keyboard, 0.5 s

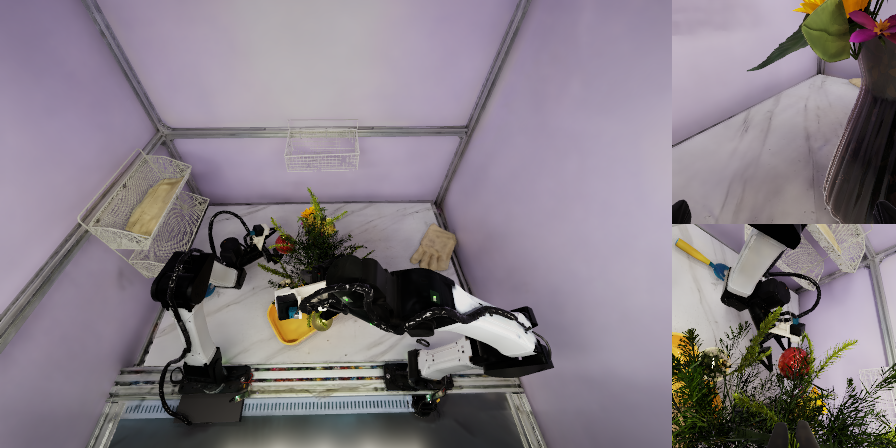R -60 463 247, -71 46 53, -3 -78 63, 4. L -203 755 559, 79 4 61, 61 1 -79, 91. Camera 899, 0 77 64, 100 0 0

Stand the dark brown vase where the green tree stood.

R> a11 f57 w3 q3 x4
